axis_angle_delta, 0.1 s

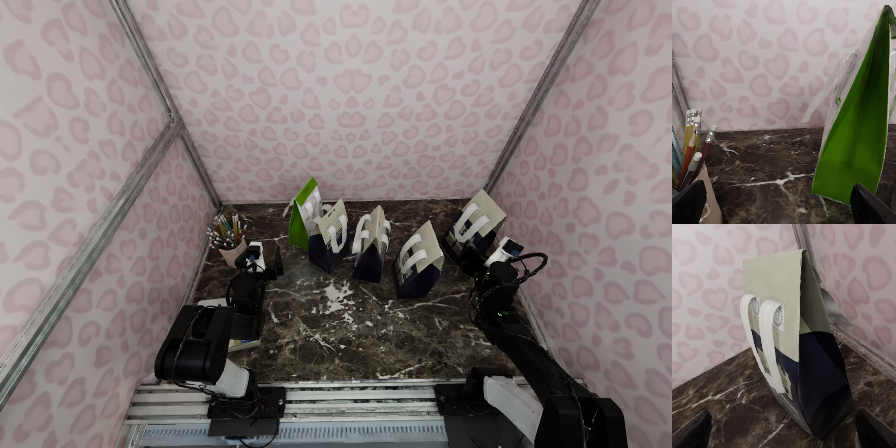R 343 -366 207, 94 -30 -19, -35 -88 -32, 89. L 388 287 170, 100 -2 1, -2 -100 -6, 89. Camera -110 57 893, 64 0 -77, -1 -100 -1

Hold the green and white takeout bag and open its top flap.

right position: -0.1 0.7 0.8; rotation: 0.82 0.18 0.54 1.7; gripper: 8.0
left position: 0.1 -0.2 0.1; rotation: -0.01 0.07 -1.00 0.5; gripper: 8.0
